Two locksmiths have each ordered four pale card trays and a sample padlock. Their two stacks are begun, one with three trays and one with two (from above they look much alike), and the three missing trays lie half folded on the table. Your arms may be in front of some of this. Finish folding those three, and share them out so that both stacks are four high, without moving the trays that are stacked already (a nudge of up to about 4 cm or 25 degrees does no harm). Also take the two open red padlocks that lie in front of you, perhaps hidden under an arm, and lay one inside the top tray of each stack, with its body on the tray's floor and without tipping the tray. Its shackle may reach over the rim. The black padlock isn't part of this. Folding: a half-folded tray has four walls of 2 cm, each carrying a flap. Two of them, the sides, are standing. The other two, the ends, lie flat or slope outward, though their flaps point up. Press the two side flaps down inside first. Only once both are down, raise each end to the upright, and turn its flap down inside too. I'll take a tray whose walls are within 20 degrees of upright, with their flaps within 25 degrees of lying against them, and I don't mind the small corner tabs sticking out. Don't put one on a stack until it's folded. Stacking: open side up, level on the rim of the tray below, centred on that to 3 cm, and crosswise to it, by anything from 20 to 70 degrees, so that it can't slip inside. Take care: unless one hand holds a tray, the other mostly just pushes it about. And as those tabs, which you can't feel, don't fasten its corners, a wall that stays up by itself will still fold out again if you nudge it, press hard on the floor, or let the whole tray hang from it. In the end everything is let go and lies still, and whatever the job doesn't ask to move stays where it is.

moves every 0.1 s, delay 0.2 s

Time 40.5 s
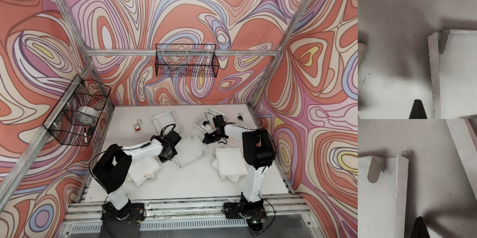C550 R545719380452586516583538541000 L489712351507596526588481544000

R502503495499501497500 L499508499
R501501496 L500504500
R501498499
R501498498
R501499498
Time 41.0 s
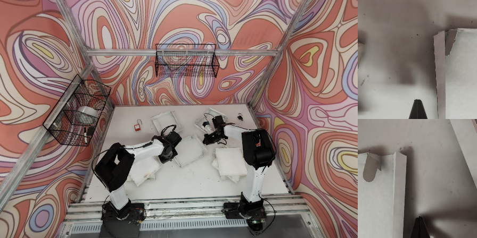C550 R545720380453587515583537541000 L489715351505597525588484545000

R501499498
R501498499
R501498499
R501498499
hold
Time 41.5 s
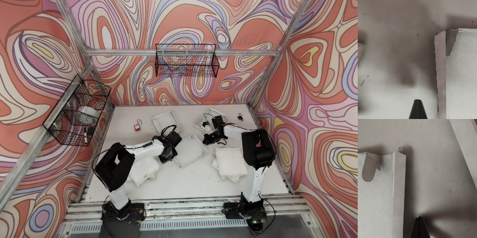C550 R545720380455588516584536540000 L489715351505597525588484545000

hold
hold
hold
hold
hold
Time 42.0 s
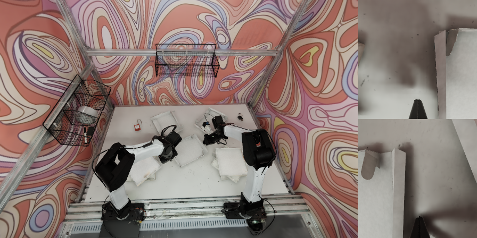C550 R545720379455588515584536540000 L489715351505597525588484545000

R499499501
R497499500 L502499501
R495499499 L504499502
R493499498 L505499503
R490500496 L506499503
R488500495 L506499503
R488499496500500502500 L506499503
R489496498 L505499503
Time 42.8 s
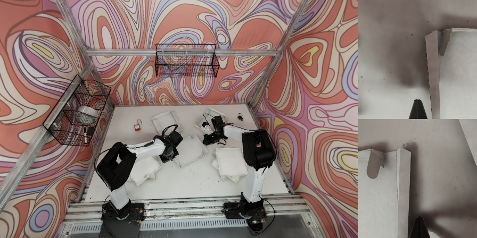C550 R543719377455588514584537540000 L491715352506597525588483545000

R490493499500501504500 L504499502
R488491498499501506500 L504499501
R487489497498500508500 L504499501
R486488495497500509500 L504499501
R485488494498500506500 L505499502
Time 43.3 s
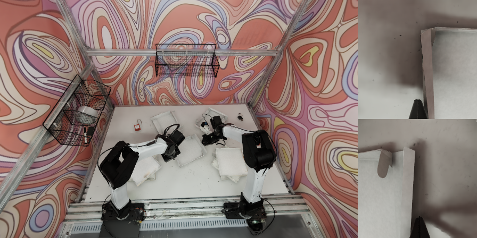C550 R541717377453587515583539539000 L493715354506597525588483545000

R484488494499499502500 L506498503
R483490493502499497500 L508498503
R484493494504499492500 L509498503
R488496496506501488500 L508498503
R492500497507502485500 L506498503
